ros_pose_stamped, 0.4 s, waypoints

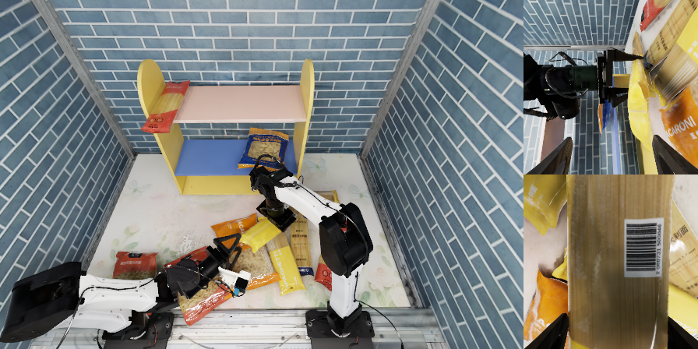R 304 -121 109, 6 -6 -100, -71 -70 0, 78. L 188 5 180, 71 -70 -9, -8 5 -100, 75. Camera -123 -65 881, 64 -1 -77, -1 -100 0
right_pose: {position: {x: 0.3035, y: -0.1211, z: 0.1087}, orientation: {x: 0.921, y: -0.387, z: 0.038, w: 0.018}}
right_gripper: {position: 0.0784}
left_pose: {position: {x: 0.1883, y: 0.0047, z: 0.1796}, orientation: {x: -0.295, y: 0.677, z: -0.625, w: 0.253}}
left_gripper: {position: 0.0749}

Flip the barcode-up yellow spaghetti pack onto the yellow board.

right_pose: {position: {x: 0.3010, y: -0.1239, z: 0.1195}, orientation: {x: 0.920, y: -0.390, z: 0.043, w: 0.026}}
right_gripper: {position: 0.0383}
left_pose: {position: {x: 0.1813, y: 0.0066, z: 0.1472}, orientation: {x: -0.289, y: 0.719, z: -0.583, w: 0.245}}
left_gripper: {position: 0.0750}
